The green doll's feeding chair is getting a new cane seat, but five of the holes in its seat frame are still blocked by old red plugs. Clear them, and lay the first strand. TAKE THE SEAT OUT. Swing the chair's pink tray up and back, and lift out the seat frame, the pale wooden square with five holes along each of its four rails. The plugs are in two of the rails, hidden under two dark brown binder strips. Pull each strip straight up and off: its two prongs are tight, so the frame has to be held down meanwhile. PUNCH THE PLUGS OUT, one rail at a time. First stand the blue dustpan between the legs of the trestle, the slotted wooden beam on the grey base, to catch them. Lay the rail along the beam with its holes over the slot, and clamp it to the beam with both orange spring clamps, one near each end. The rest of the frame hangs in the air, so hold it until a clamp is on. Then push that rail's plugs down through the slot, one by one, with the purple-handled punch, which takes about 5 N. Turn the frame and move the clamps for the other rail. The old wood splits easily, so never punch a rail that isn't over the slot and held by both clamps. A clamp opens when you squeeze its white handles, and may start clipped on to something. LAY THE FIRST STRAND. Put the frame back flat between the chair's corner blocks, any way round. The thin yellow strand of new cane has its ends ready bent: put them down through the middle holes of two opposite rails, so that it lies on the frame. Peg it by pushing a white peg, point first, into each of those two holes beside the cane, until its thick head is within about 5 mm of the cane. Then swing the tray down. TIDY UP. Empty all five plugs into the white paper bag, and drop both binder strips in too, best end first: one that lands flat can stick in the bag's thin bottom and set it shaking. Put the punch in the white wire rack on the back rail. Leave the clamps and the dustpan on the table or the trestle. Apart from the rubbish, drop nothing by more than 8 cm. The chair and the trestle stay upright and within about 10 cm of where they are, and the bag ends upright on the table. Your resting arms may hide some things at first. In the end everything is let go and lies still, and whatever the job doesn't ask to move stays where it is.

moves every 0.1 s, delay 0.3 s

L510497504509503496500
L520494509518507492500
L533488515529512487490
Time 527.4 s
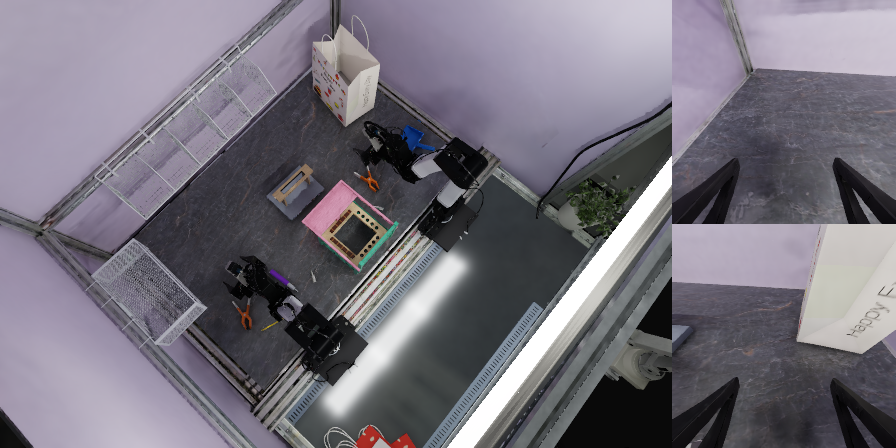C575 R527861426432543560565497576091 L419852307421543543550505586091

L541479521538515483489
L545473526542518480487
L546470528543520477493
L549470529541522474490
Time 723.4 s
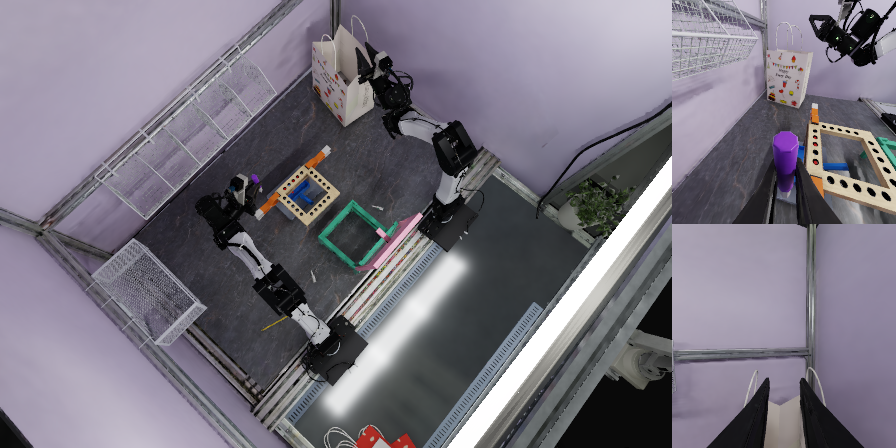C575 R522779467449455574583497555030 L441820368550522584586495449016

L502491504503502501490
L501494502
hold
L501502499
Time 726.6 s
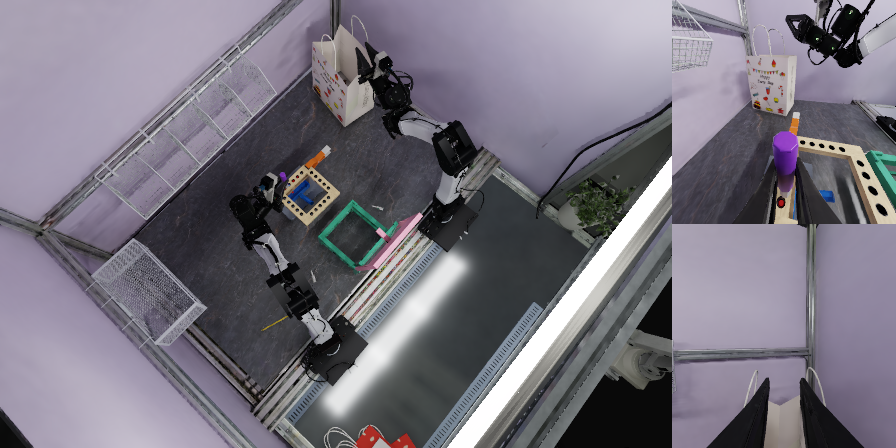C575 R522779467449455574583497555030 L462822370553517583584500446016

L494536497488494495490
L494540497487494495490
L494543497486493494490
L493546497485493493490
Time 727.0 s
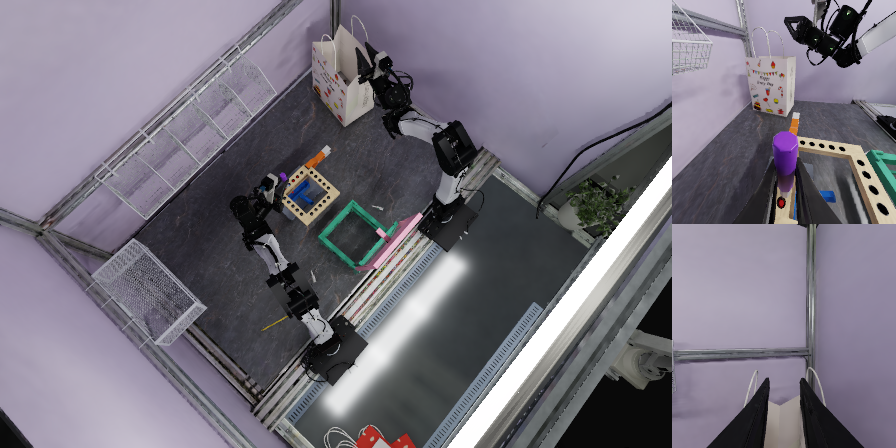C575 R522779467449455574583497555030 L463822370554517583584501446016

L493548496484493493490
L493551496483493493490
L493554496482492492490
L493555496481492492490
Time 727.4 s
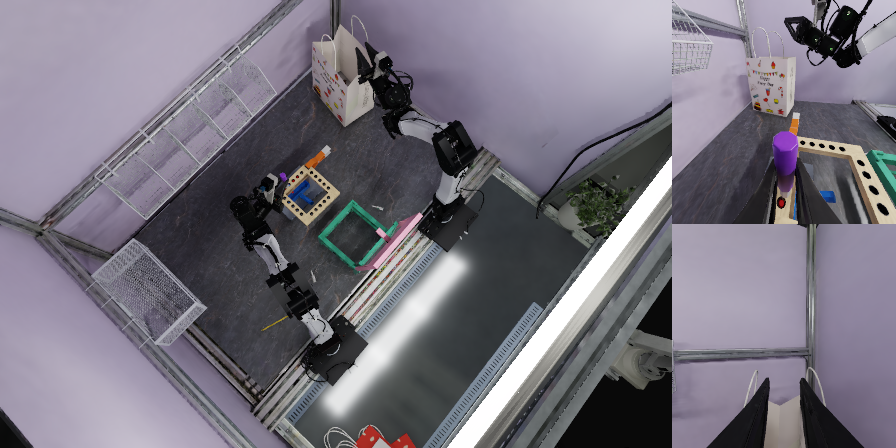C575 R522779467449455574583497555030 L463822370554516583584501446016

L493555496481492492490
L493555496481492492490
L493555496481492492490
L493555496481492492490
L493555496481492492490
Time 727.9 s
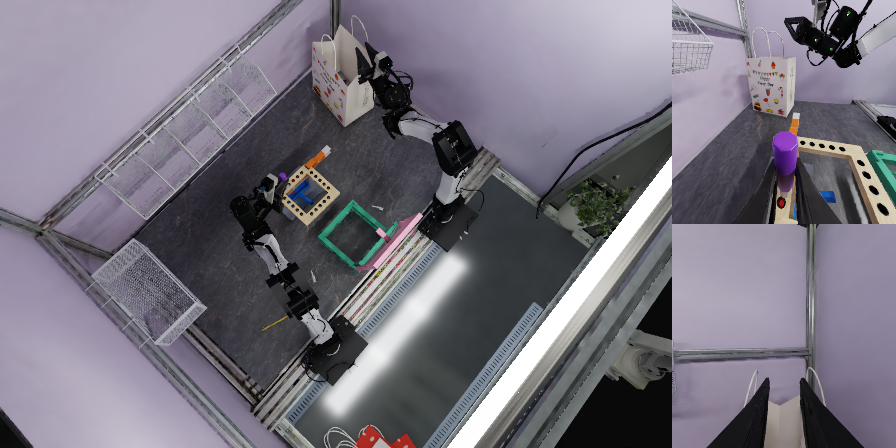C575 R522779467449455574583497555030 L462822370553516583584501446016

L493555496481492492490
L493555496482492492490
L493555496482492492490
L494545497484494494490
L496535497487495495490
L497525498491496497490
L498514499494498498490
L499507500496498499490
L500500500498499500490
L499494500
L498489500
L498486500
L499483500
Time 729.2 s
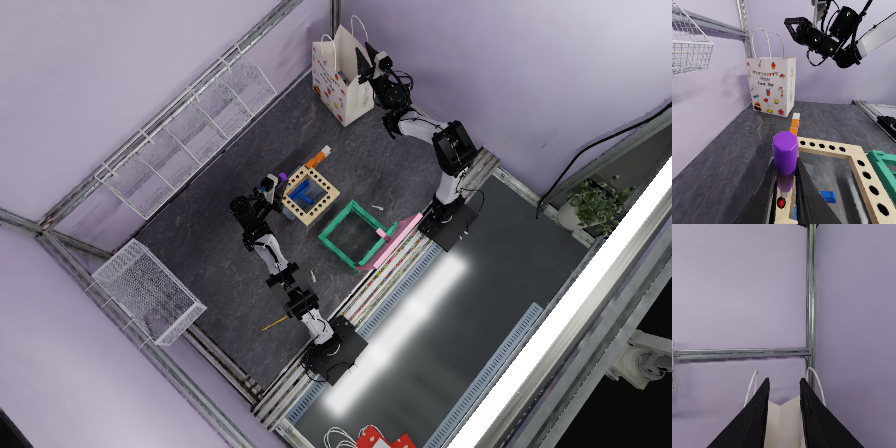C575 R522779467449455574583497555030 L462822370553516583584501446016

L499484500
L499484500502498502490
L499484499502498503490
L499484499503498503490
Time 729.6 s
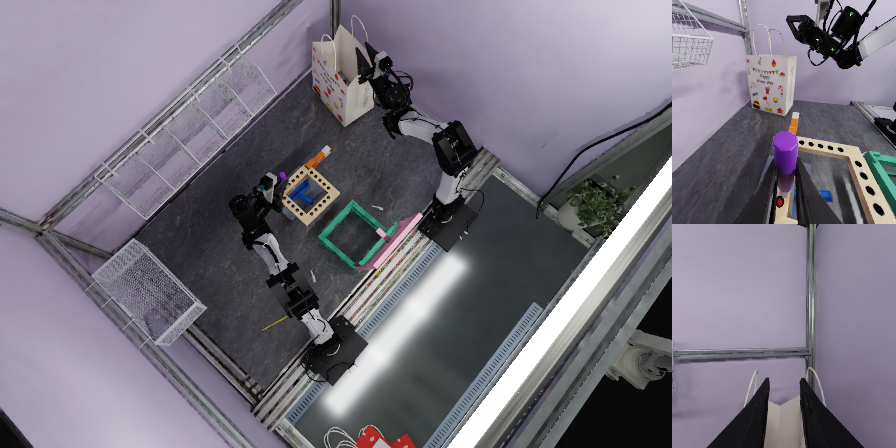C575 R522779467449455574583497555030 L462822370554518582584497446016

L498484500503498503490
L499484500503498503490
L499486500502499503490
L499490500
L499496500
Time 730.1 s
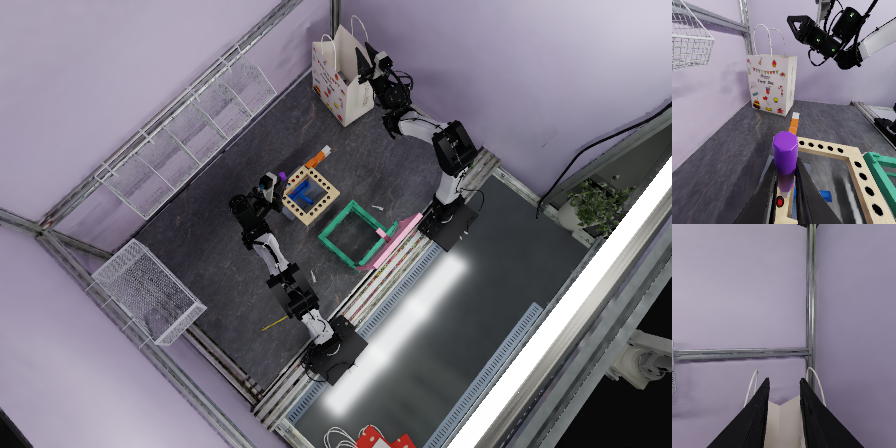C575 R522779467449455574583497555030 L462820370553518583584498446016

hold
L500504500
L500503500
L500503500
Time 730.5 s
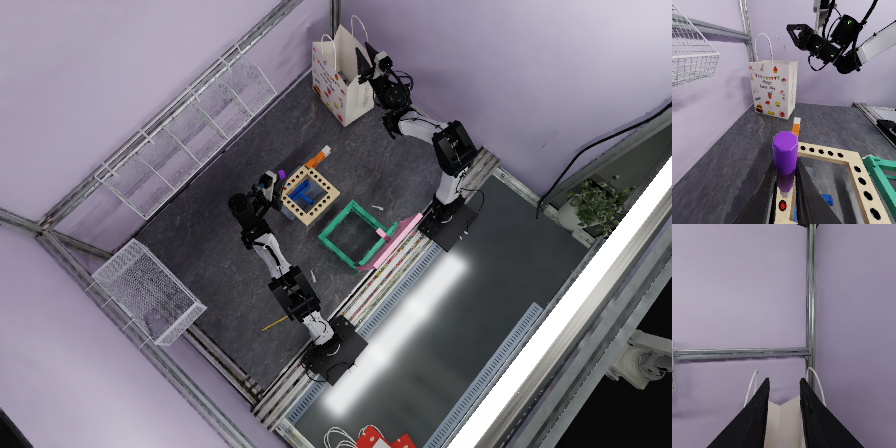C575 R522779467449455574583497555030 L462817370552517584585500447016

L500502500
hold
hold
hold
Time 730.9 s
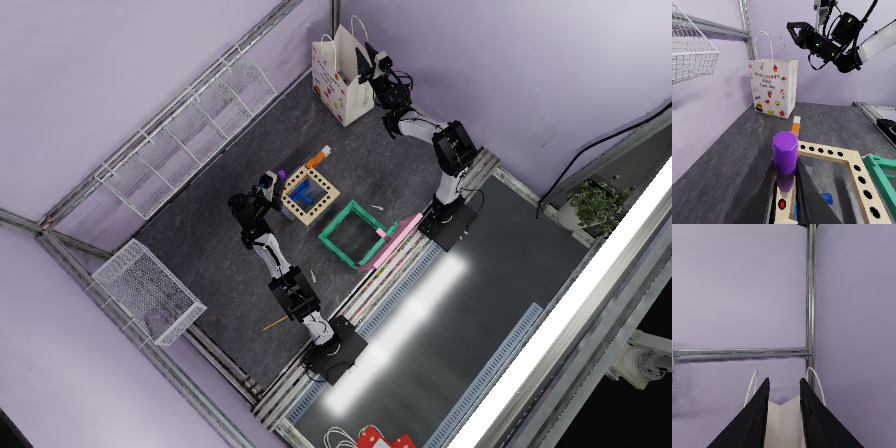C575 R522779467449455574583497555030 L462817370552518583585500447016

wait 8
L495504498499499500490
L489507496498497500490
L490507497498498500490
L492506497
L495505498
L497504499
L497506500
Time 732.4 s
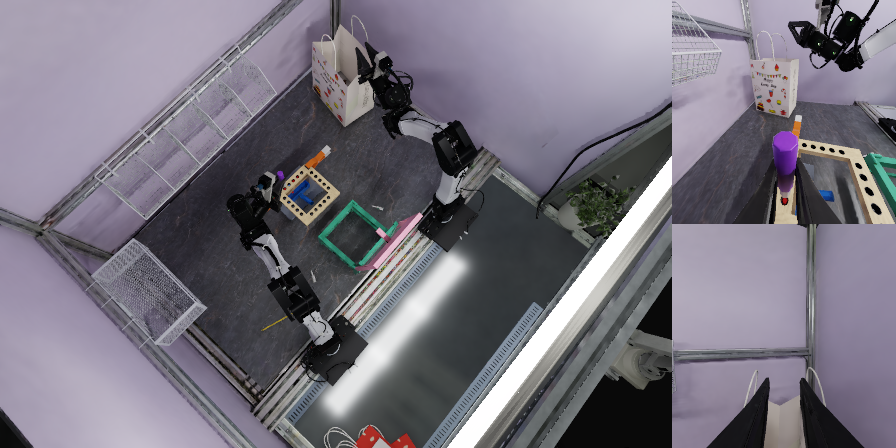C575 R522779467449455574583497555030 L460818370551518584585500448016

L497508500
L497510500
L497512500
L497514500
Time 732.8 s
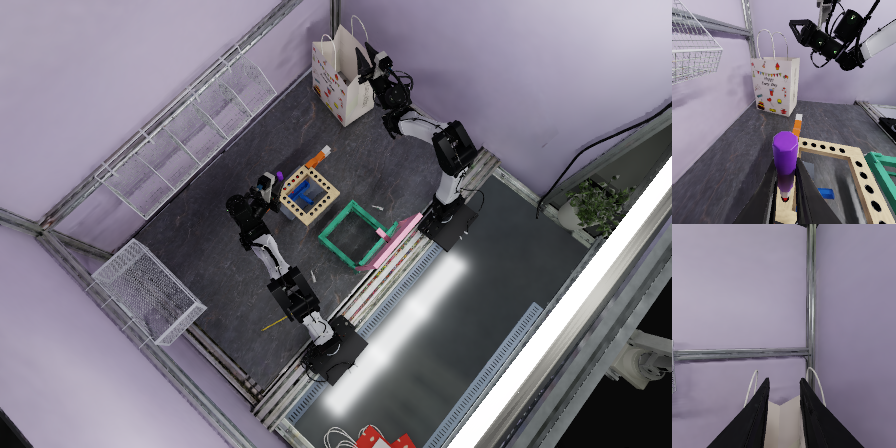C575 R522779467449455574583497555030 L460818369551519584585501448016

L497516500
L497520500
L497524500498499498490
L497528499496498497490
L496530499494497496490
L496531499493497496490
L495532499492496496490
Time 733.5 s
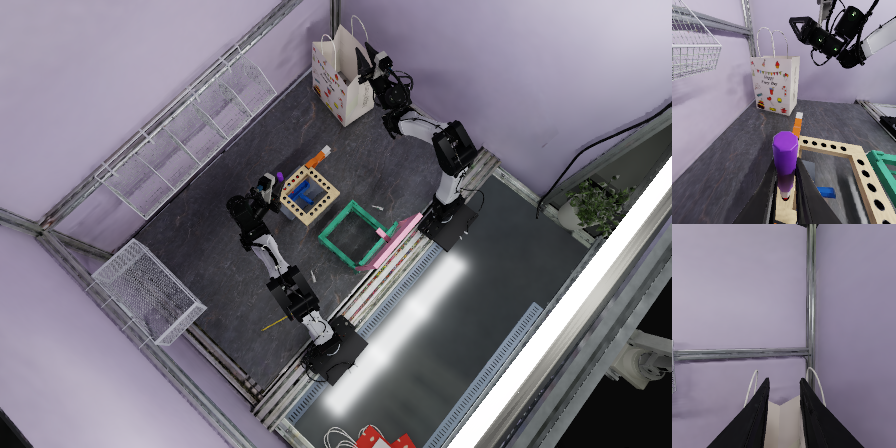C575 R522779467449455574583497555030 L460821369551519584585500448016

L495533499491496495490
L495537499490496494490
L495540498489496494490
L495542498488496493490
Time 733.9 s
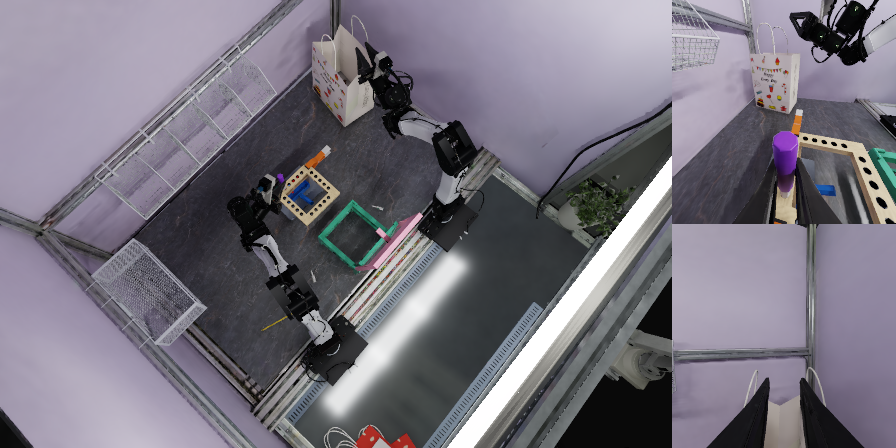C575 R522779467449455574583497555030 L460822369551519584585500448016

L496543497487495493490
L496545497486495492490
L496548497485495491490
L496549496485495491490
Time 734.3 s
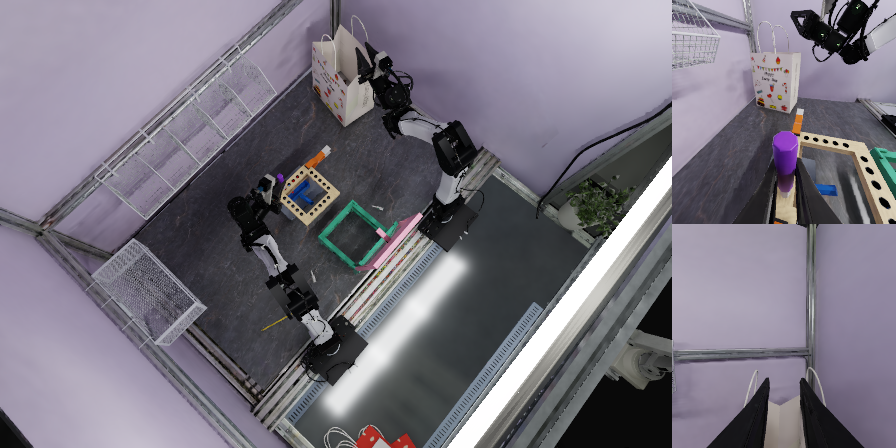C575 R522779467449455574583497555030 L460823370551519584586500448016

L496549496485495491490
L496549496485495491490
L495549496485495491490
L496549496485495491490
L496549497485495491490
L496549496485495491490
L496549496485495492490
L496547496485495492490
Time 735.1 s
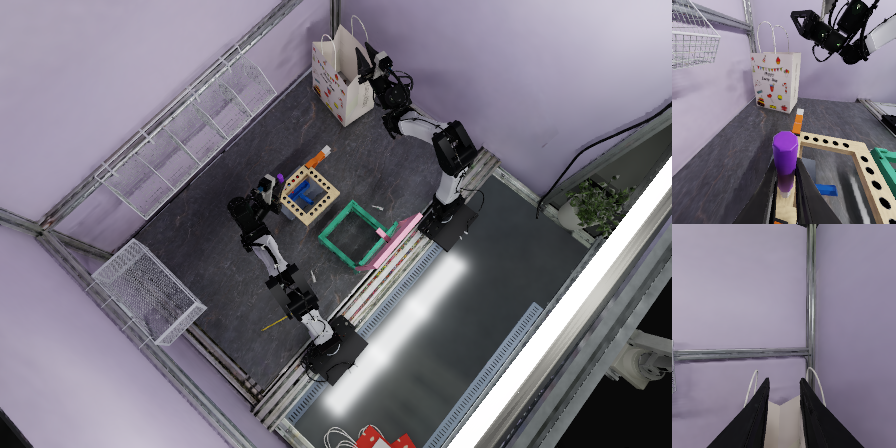C575 R522779467449455574583497555030 L460823370551519584586500448016

L496536495488496493490
L496536496487496493490
L499525498491497495490
L502514499494499498490
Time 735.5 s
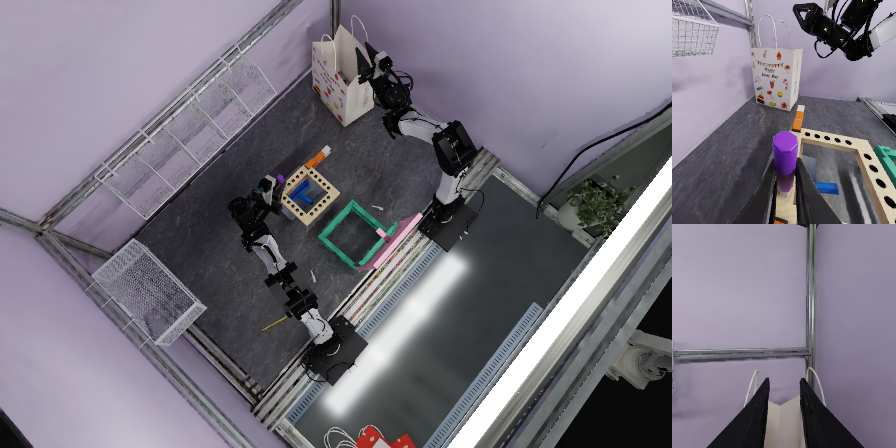C575 R522779467449455574583497555030 L460826370550520584586498449016

L503506501497499499490
L503498501499500500490
L503491501
L501485501
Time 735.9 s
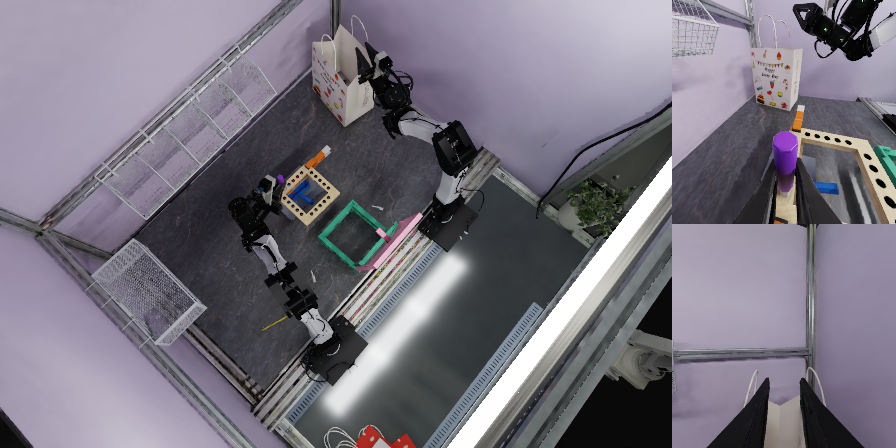C575 R522779467449455574583497555030 L460826370550520584586498449016

L502478501
L501472500
L502469499
L503465499503501502490
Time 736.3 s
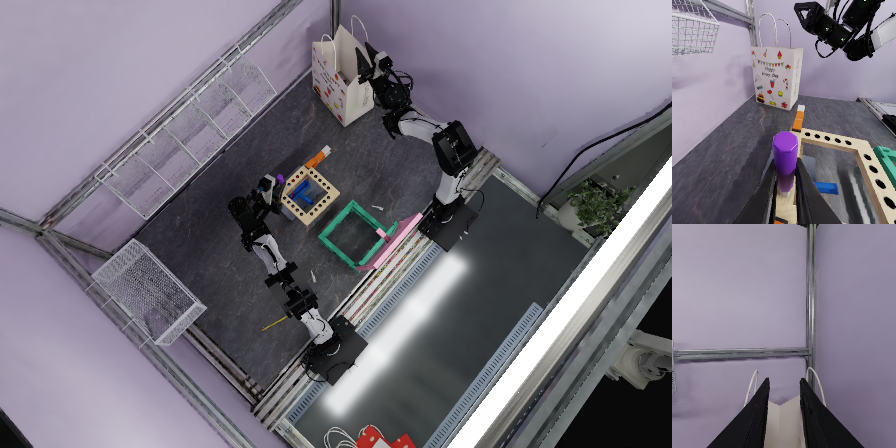C575 R522779467449455574583497555030 L460826370550522584586496450016

L504466498504501503490
L505466497505502503490
L504467497506502503490
L504467497506502503490
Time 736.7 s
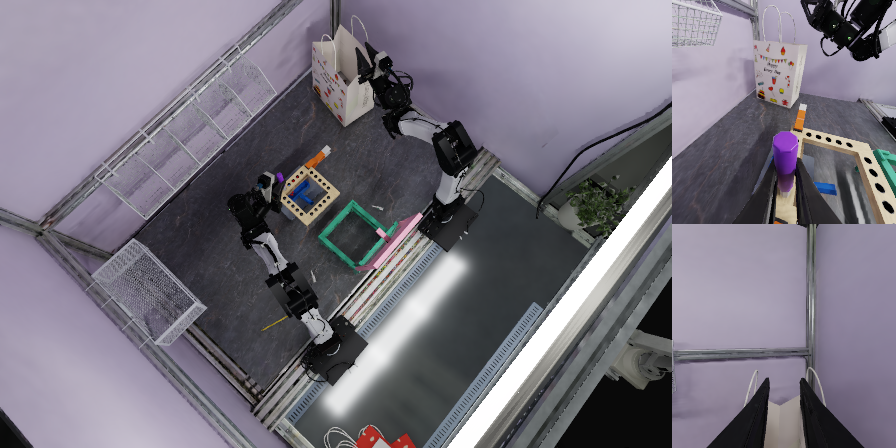C575 R522779467449455574583497555030 L460826371549525584587492451016

L504466497506502503490
L504466496507502503490
L504469497506502503490
L503477498505502502490
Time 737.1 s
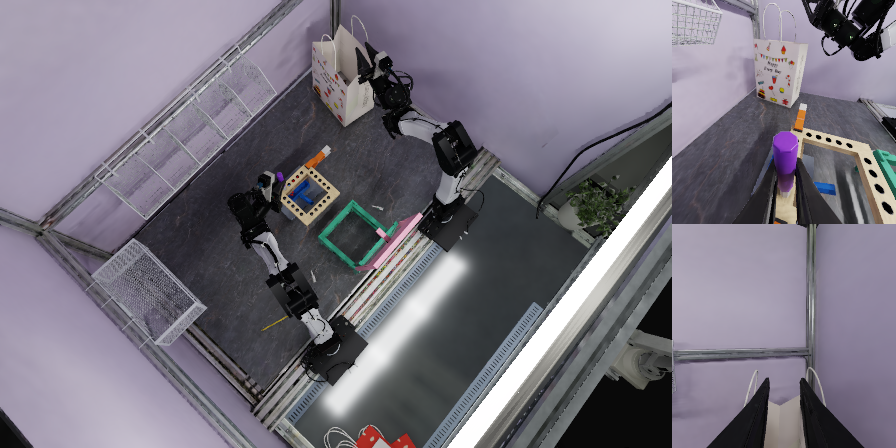C575 R522779467449455574583497555030 L460825371549525584587492452016

L501491500503502501490
L499506501
L499510501
L498511502
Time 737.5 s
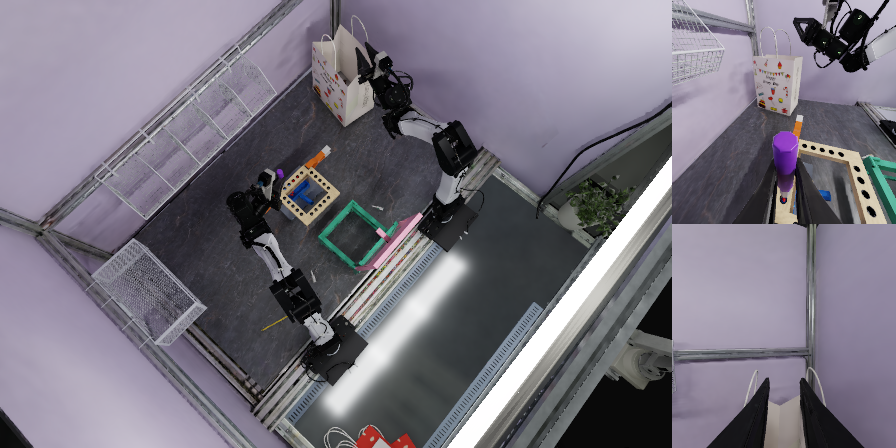C575 R522779467449455574583497555030 L461815370550521584586499449016

L499511502
L499510502
L499510502
L499508501
L500505501
